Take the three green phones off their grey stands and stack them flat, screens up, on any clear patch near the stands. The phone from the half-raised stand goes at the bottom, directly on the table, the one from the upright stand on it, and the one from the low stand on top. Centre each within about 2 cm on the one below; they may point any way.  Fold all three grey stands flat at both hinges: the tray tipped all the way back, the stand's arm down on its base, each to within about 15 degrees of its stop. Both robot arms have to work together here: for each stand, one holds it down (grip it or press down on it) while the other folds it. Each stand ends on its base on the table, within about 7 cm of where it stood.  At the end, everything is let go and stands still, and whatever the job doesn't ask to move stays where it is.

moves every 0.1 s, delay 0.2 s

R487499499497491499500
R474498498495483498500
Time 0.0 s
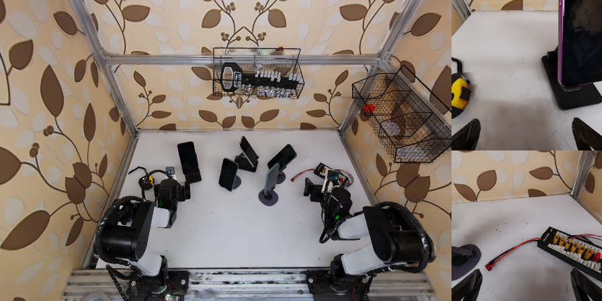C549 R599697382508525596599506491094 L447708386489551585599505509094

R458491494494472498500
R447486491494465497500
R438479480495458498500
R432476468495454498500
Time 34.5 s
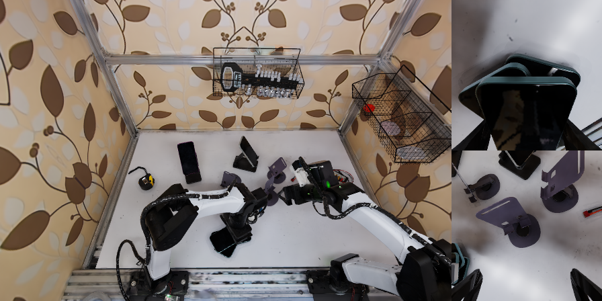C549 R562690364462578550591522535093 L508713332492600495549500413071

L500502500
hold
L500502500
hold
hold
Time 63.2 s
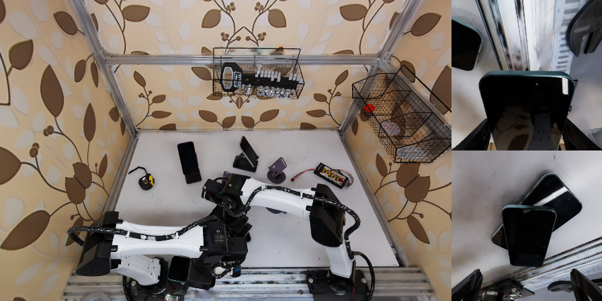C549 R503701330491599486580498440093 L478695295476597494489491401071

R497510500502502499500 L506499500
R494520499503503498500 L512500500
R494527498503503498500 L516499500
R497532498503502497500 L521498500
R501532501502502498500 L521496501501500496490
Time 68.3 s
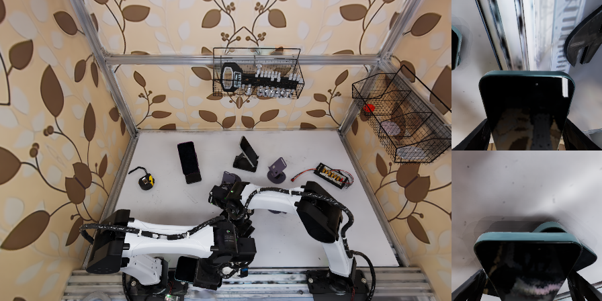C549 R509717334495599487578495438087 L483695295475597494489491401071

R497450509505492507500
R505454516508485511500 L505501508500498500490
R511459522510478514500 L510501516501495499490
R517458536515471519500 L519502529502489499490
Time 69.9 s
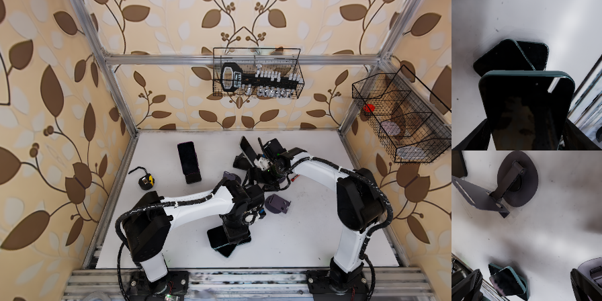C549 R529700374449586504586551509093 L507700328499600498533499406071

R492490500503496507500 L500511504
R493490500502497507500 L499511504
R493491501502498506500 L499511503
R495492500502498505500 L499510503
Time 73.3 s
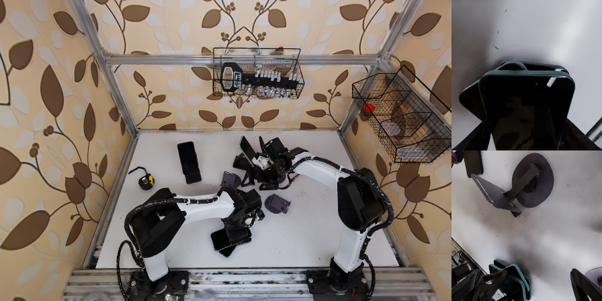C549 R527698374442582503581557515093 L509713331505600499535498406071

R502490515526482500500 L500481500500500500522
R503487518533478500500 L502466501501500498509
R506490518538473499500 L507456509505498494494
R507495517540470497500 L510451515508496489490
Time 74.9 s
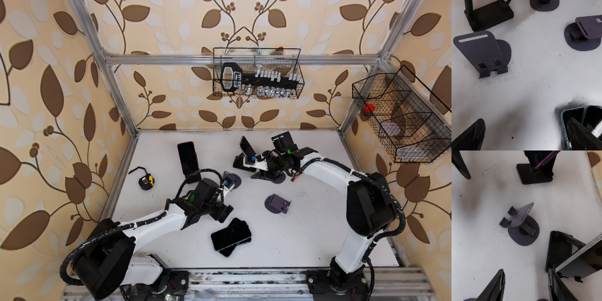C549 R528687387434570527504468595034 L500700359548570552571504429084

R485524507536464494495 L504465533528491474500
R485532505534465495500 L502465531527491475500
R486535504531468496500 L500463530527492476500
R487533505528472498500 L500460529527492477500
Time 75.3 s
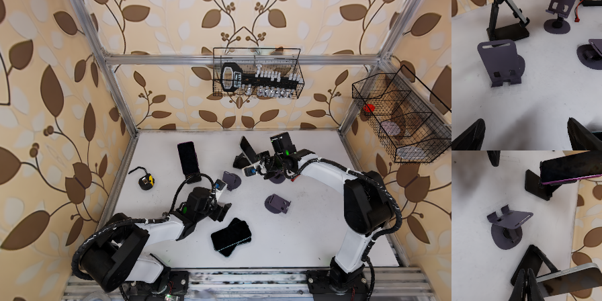C549 R524688390430565529471436571000 L498704365553553566577503436084

R488536505520480499500 L501465528524492479500
R489542505513486500500 L502469526522493481500
R490543499504492500500 L506476529518494485500
R492542494498496500500 L509482531514495488500
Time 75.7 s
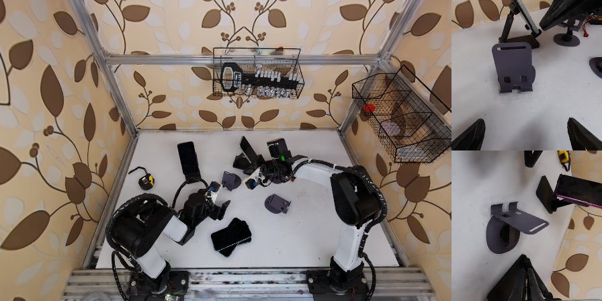C549 R521698392425561527453423543000 L497707370554539574580502440084

R495529493496498501500 L511483529511496490500
R497518493497499501500 L511483527510496492500
R497513493497499501500 L507479520509496493500
R497513492497499501500 L504477515509497493500
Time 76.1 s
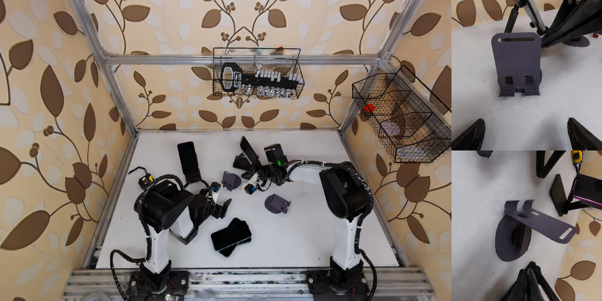C549 R520706393425561525451423540000 L499713375554536576582501442084

R498513492496499501500 L504474513509497493500
R498513492496499501500 L504474513509497493500
R498513492496499501500 L504475512508497493500
R498510494497499500500 L504475512508497493500
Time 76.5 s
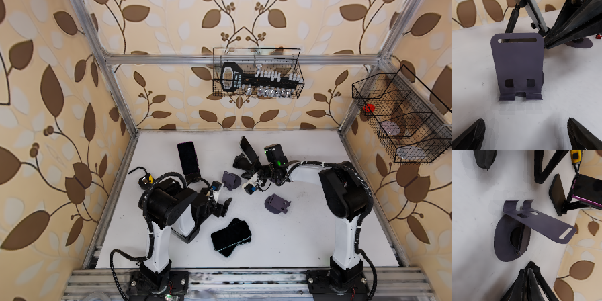C549 R520707393424560525451422539000 L499714376553535577582501443083

R498505496 L503478510507498494500
R498500498 L502483507505499496500
L501489503503499498500
L500493502
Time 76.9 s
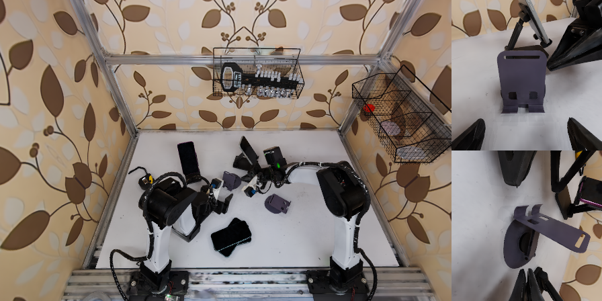C549 R519710392424561523451423541000 L500710379553529579583500444083

L500494501
L501495500
L501497500
hold
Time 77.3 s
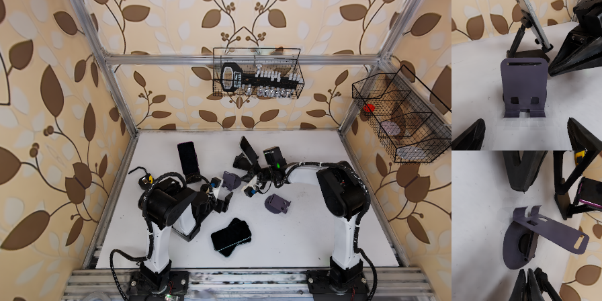C549 R519710391424561523451423541000 L500708380553527580584500445083

hold
hold
R495503505501502500500 L503503505501500500500
R490506511502503500500 L506505511502499499500
R490510511502503500500 L509509515
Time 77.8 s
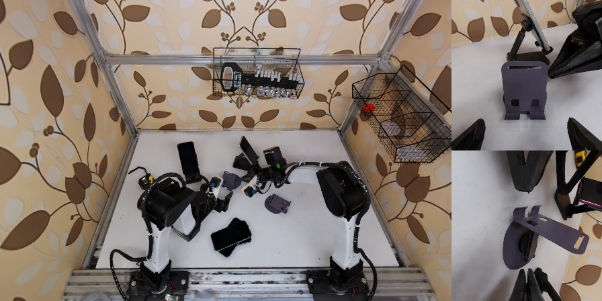C549 R519709391424561523451423541000 L500708380553527581584500445083

R493513512502503500500 L509516514
R497509513503503500500 L508518512
R498506513504503500500 L508518511
R500508511504503499500 L508518510
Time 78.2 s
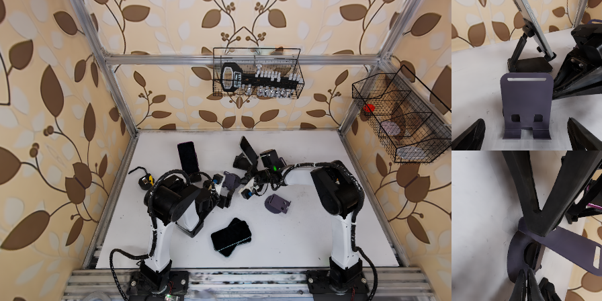C549 R516714391424561521451424543000 L503708385552523582584500446083

R501511509503502498500 L508518509497500502500
R502510507502502498500 L505515505497500502500
R502507506502502498500 L502515500497500502500
R502504507502502498500 L499518497495500503500
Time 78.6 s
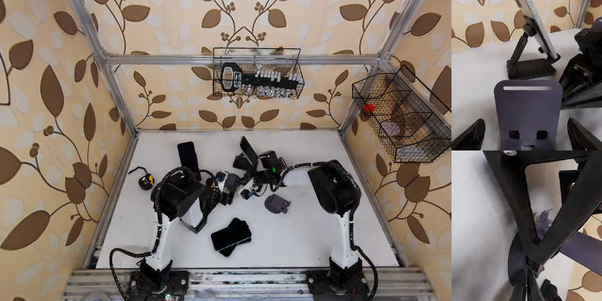C549 R516716392423560522452423542000 L506709390552522583584501446083

R502503507502502498500 L499519496495500503500
R502503506502502498500 L499518496495500503500
R502503506502502498500 L499518496495500503500
R502502506502502498500 L499516496496501502500
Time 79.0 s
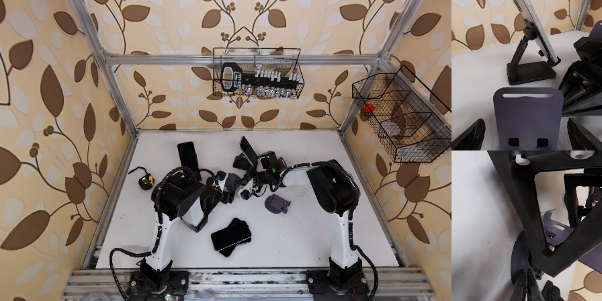C549 R516717392423560522452423542000 L506709390552521583585501447083

R501501505 L499512497497500502500
R500499504 L500507498
R500498503 L500502499
R499497502
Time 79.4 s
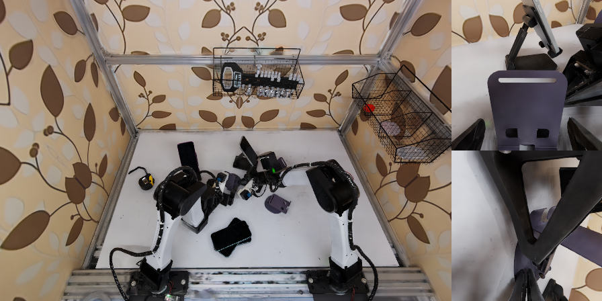C549 R517718393425562524451424543000 L506713389552525582585500447083

R499497502
R499497502
R499498501
hold
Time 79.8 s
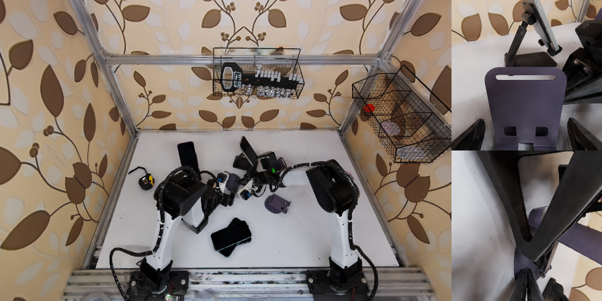C549 R517718393425562525451424543000 L506714389552526582584501446083

hold
hold
R504512495496501498500 L501500499500500500460
R509524489493502495500 L501500499500500500460
R512532485490502492500 L502500499500501500460
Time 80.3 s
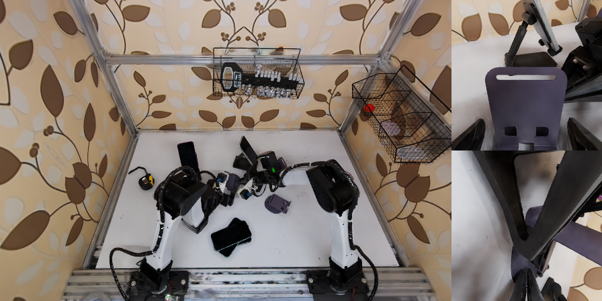C549 R516718393425561525451423542000 L506714389551526582585501447074

R516538481487503490500 L501501499500501500460
R518542478486503489500 L495534484485504509460
R520546475484503488500 L488567470471507518460
R520546475484503488500 L482578459461510522490
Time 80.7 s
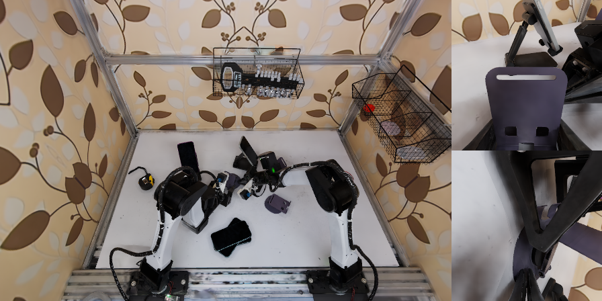C549 R516718394425562525451424542000 L506714389551526582585501447057

R520546475484503488500 L477589448453513526490
R520545475484503488500 L475587445451515527490
R520546475484503488500 L473587441450515527490
R520545475484503488500 L471585438450515528490
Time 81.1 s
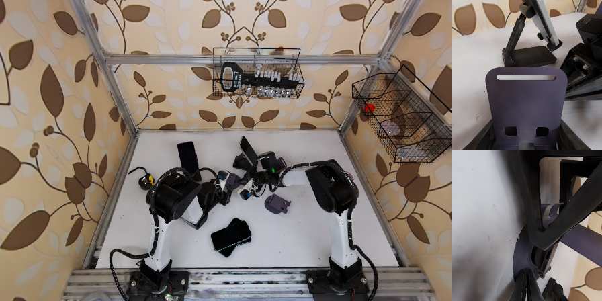C549 R516718393425562525451424542000 L505714389553535577582501443057

R520545475484503488500 L469584436449515528490
R520545475484503488500 L466583433449515529490
R520545475484503488500 L464582431448515530490
R519544476485503489500 L462581428447515532490
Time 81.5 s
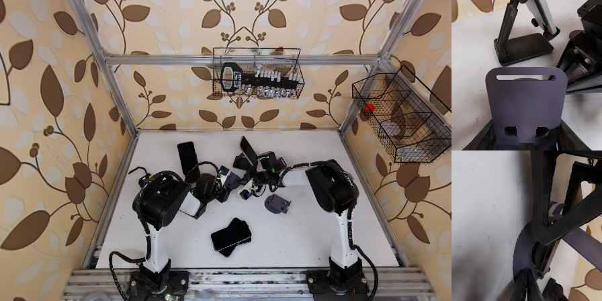C549 R516718394425561525451424542000 L505714389556549567577501436057

R519543476485503489500 L459580426446515533490
R519544476485503489500 L457579423446516535490
R519544475484503488500 L454576421445516536490
R519544475484503488500 L451572419445517538490
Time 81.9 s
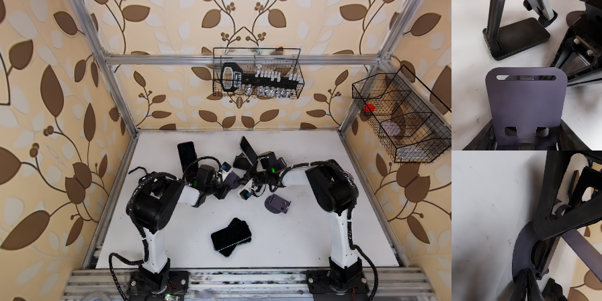C549 R516718394425561525451423542000 L504715390555563555570501428057

R520544475484503488500 L449570417445518539490
R520544475484503488500 L446568416445519542490
R520544475484503488500 L443565416445521544490
R520544475484503488500 L443559422447523545490
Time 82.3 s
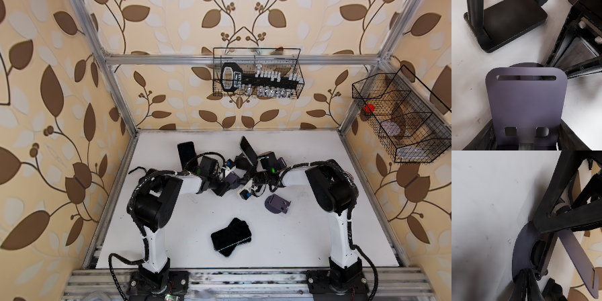C549 R516718394425561525451423542000 L503716390550577541562502421057

R520544475484503488500 L444554428450525547490
R520544475484503488500 L449550438454525546490
R519544475484503488500 L453547447458524545490
R520544475484503488500 L458547453464518539490
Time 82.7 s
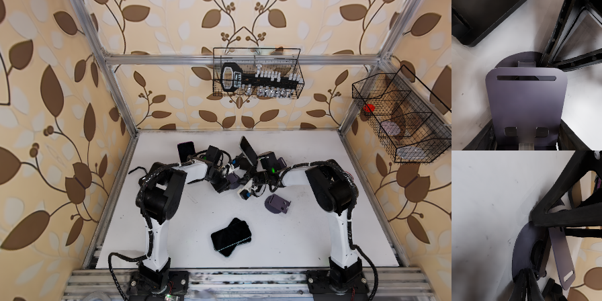C549 R516718394425561525451423542000 L501717391538590523548502412057

R520544474484503488500 L464548458471512531490
R519544473484503489500 L468548457475505522490
R519544473484503489500 L470548460478502518490
R516537477486502490500 L480535470484500511490
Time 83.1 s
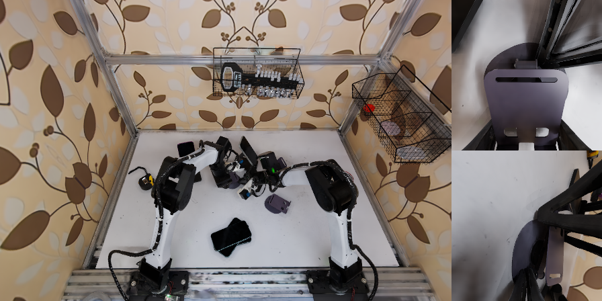C549 R516718394425561526452423541000 L500717392520598507532501405058

R513530481488502493500 L490523481490501506490
R506507489494500497500 L496512488494501502490
R499485498500499501500 L503502496497501499490
R508483494 L503500495497501499526
R517480491499500501500 L502498496498501499526
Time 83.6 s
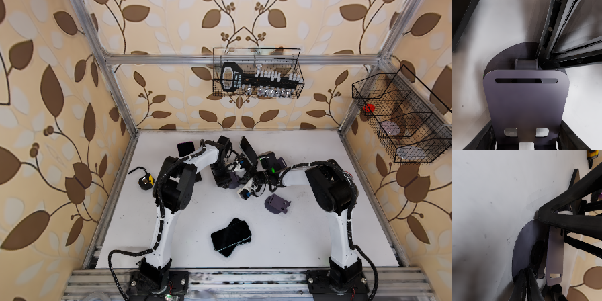C549 R516718394425561526452423541000 L500717392519598507532500405057

R522474489498501502500 L501486495497501499523
R524467489499502503500 L499475495
R518463493501501504500 L498465495
R512462493502500505500 L497460493497501499500
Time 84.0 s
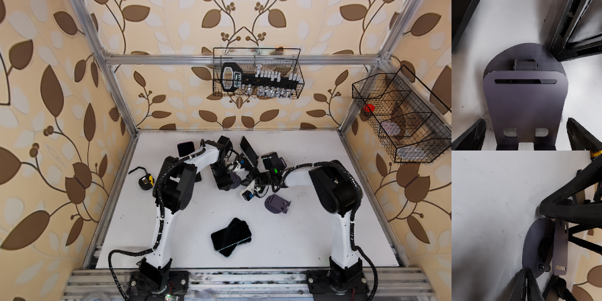C549 R522717392427564525451426545000 L501716393519598507531501405082

R505469494502498505500 L496468490497501500500
R502477493501498504500 L496476489497501500500
R500481494500498504500 L496482489497501499500
R500481494501498504500 L497484491
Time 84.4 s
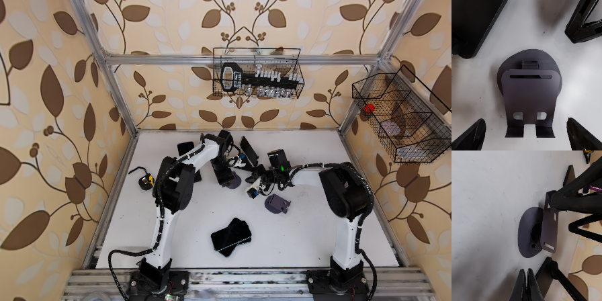C549 R525712391427563527452425545000 L501710393519598507532500405082

R499480495501498505500 L498484493
R499480496502498505500 L498484493
R499481497502498504500 L499485495
R499488498501498503500 L501489497
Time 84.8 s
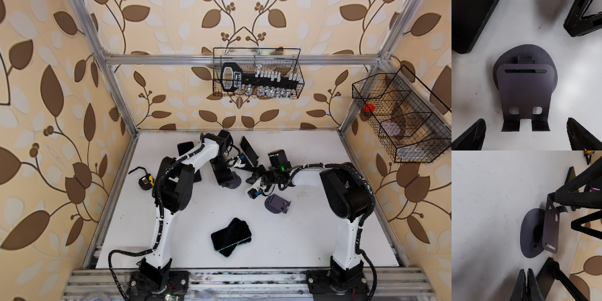C549 R525711390427562527452425545000 L500708392518598505531499405082

R499496498 L501495499
R500501499
R500502499 L499503499
R500502500 L499503500
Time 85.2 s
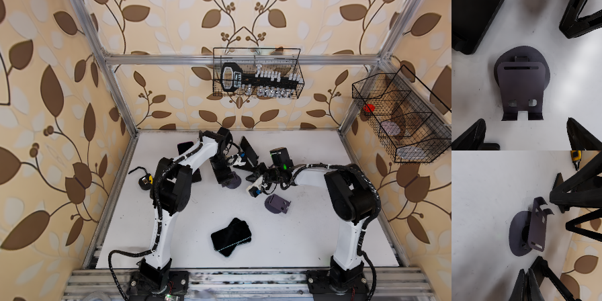C549 R525707390424560526454423543000 L501705391520598505530498405082

R500502501 L499503501
R500502501 L499503501
R500502501 L499503500
L499503500
L500503500
L500503500
L500503500
R503490498497503502500 L506487506504496498500
R506478496495505505500 L513471511508492494500
R516474489487510509500 L531464509512487489500
R525471483482515514500 L546459506516483484500
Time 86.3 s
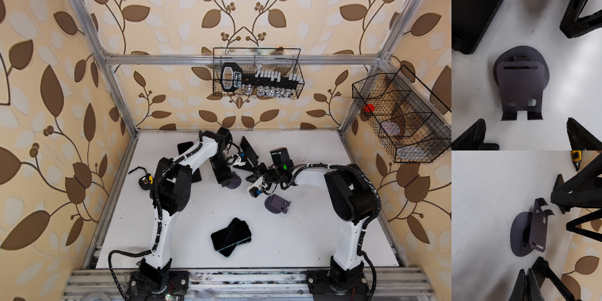C549 R525707390424560526454423545000 L501705391520598505531498405082

R539476473474520517500 L564457493513490478500
R547481466468523519500 L571460482508496474500
R551482464465526520500 L578458487505505469500
R552481464463527521500 L582453492504512465500
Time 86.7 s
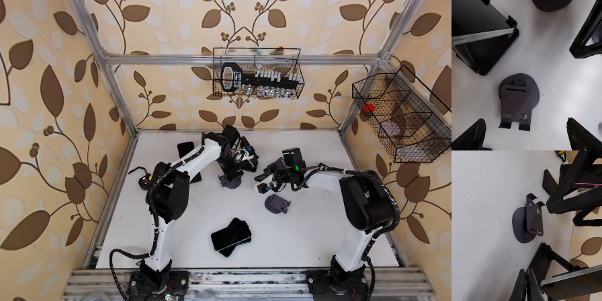C549 R535701385422556529471428563000 L514694390533593519540504409082

R547484469463528521500 L581460511508512466500
R543489474462528521500 L581467529513510467500
R536495482462529521500 L569497535511506477500
R532500489461530521500 L557524532506503486500
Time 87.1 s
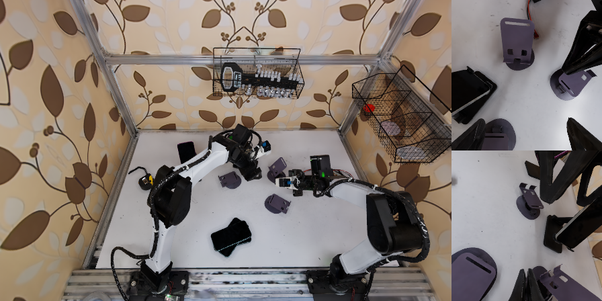C549 R554695377423552536507450586000 L535684388560578519532498405082

R525505499461531521500 L540533520502502493500
R521508508461531520500 L529528512500501496500
R515510517462532520500 L520510507501501496500
R512513525462532519500 L517496506503501495500
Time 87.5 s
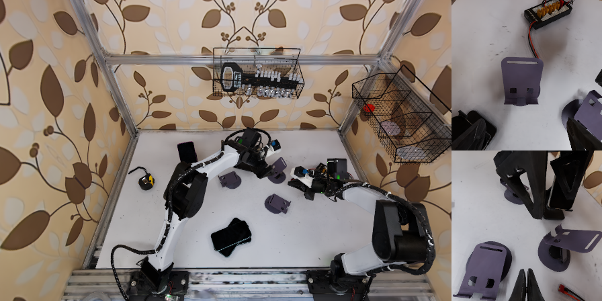C549 R566694376426552543542485590000 L548694395568571518529497404082

R508514532463533517500 L515491506504501495500
R507515538464534515500 L514492505503501496500
R504517538466532513500 L513493504503501496500
R501518537467530512500 L513495503503501496500
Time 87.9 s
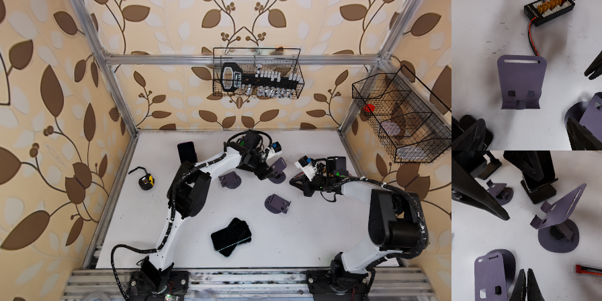C549 R569699382429556543565528571000 L550696396568571518529497404082

R499517530472525510500 L510499502501500497500
R499517524476522508500 L507502501
R500515515483515505500 L503502502
R499513511488510503500
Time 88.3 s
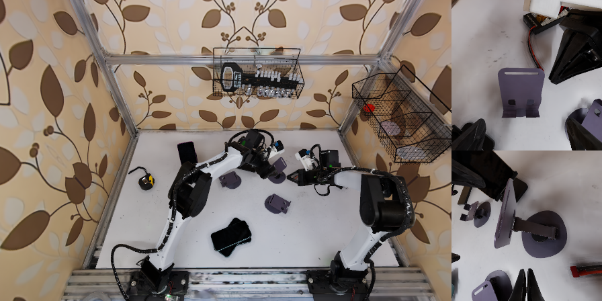C549 R570705392434562542575554538000 L553694396570569519528498404082

R499507508493506501500 L500497501
R499503506497503499500 L500498501
R499500505
R498500505
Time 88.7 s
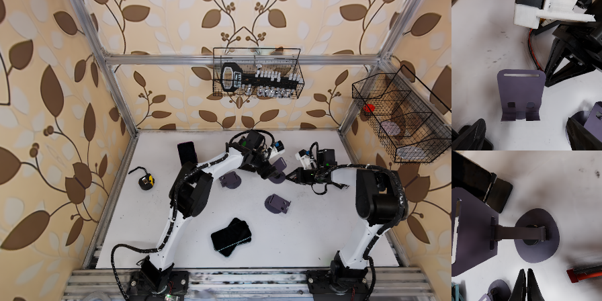C549 R570709394435564541575562523000 L553695397570568519528498404082

R498500505
R499500505
R499500504
R501501502
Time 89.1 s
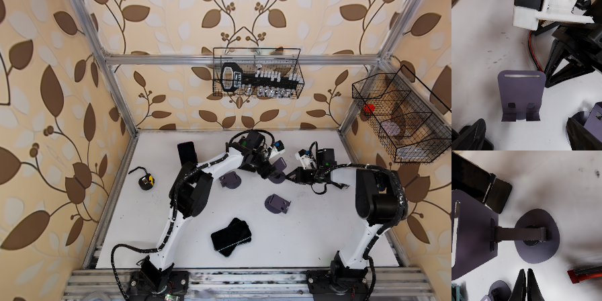C549 R569709394435565541576561523000 L553695397570568519528498404082

R500501501
hold
hold
hold
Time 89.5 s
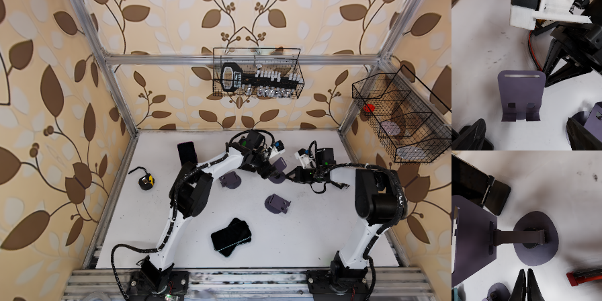C549 R569709395437565541577560522000 L553695397570568519528498404082

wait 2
R497505505 L505504502502501500500
R494509510502499500500 L510509504504501500500
R494513510 L513515506504501500500
R496512508 L515521505503501501500
R499509507503500500500 L514522506
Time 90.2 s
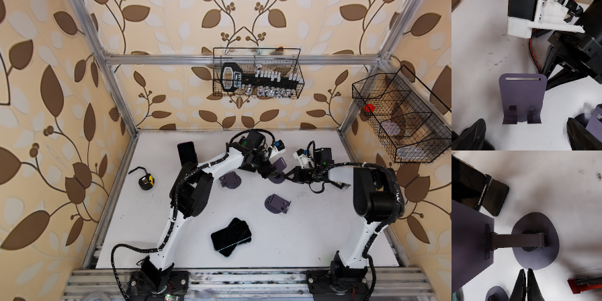C549 R568713396436566539576561522000 L555695398571567520528499404082

R500508506504500500500 L512520508
R500510503502500500500 L510516508
R500512500 L509515508502499501500
R500509498 L507511506
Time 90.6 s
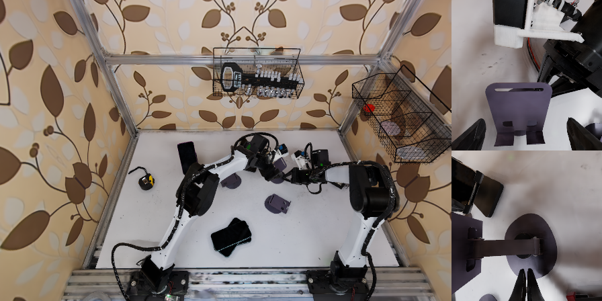C549 R567715397436566540576560523000 L559701399571568519526499404082

R500507498 L504508504
R500505497 L501505502
R500505496 L501504502
R500506495 L501504502
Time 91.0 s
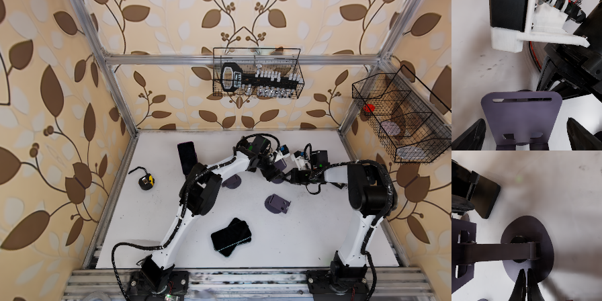C549 R567717398436565541576560523000 L561704400571567519526500403082

R500506495 L500504502
R500505496 L500504502
R500502498 L500504501
R500502499 L500504501
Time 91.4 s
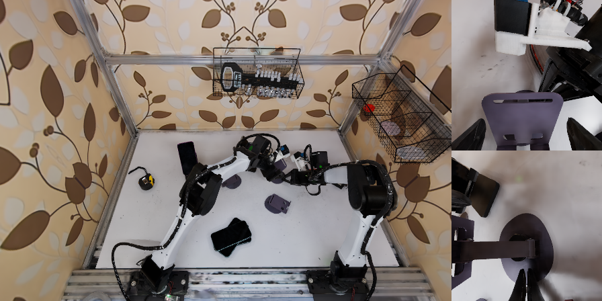C549 R567717398436565541576560523000 L561704400571567520527501404082

R500502498 L500503500
R500502498
R500502498
R500502498
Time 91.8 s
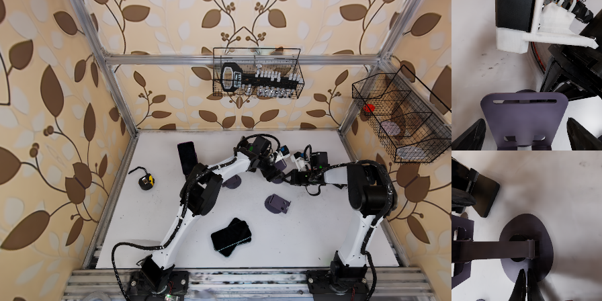C549 R567718398436565541576560524000 L561705400570568521527501404082

R500502498
R500501498
R500501498
R500501498
R502511493495501499500 L500499500500501500460
R504520488491502497500 L500499500500500500460
R506525483488502496500 L500500500499500500460
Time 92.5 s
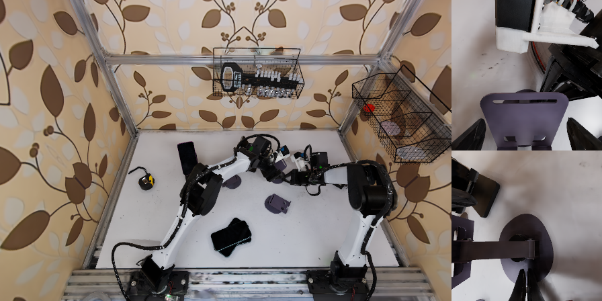C549 R567718398436565541576560524000 L561705400570568521527501404064

R508531479486503495500 L500500499499501500460
R508534477484503494500 L480533490490492515460
R509537474483503494500 L460566480481484530460
R509537474483503494500 L452574472477478538490
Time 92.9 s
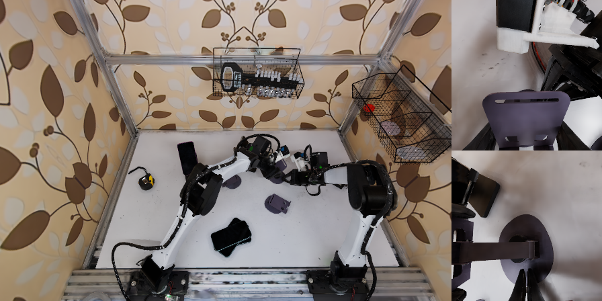C549 R567718398436565541576560524000 L561705401570568521527501404057

R509536475484503494500 L445582464473475545490
R509536475484503494500 L450578465475478540490
R509536475484503494500 L456574466477483535490
R509536475484503494500 L458572468479489529490
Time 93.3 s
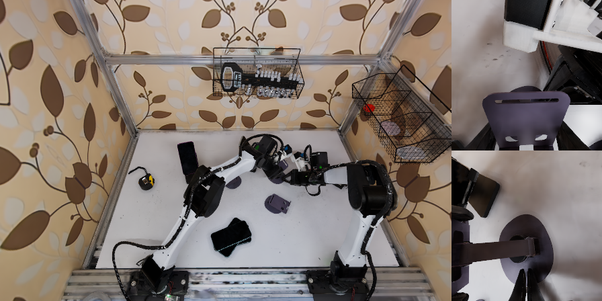C549 R567718398436565541576560524000 L561705400558577527540501409057

R509535475484503494500 L461571469480494526490
R507531479486503495500 L473551478486496517490
R506525483488502496500 L485531488492498510490
R504516489492501498500 L493515494497498505490
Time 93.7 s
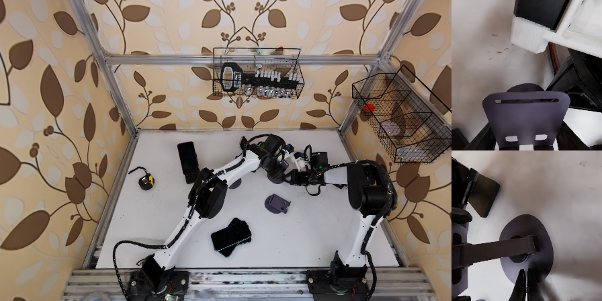C549 R567718398436565541576560524000 L561705400552580529548501412057

R501507495496500500500 L500501498500498500490
R502509494496501499500 L499502498
R502509494496501499500 L499503498
R502509494495501499500 L499503498
R502509494495501499500 L498503498
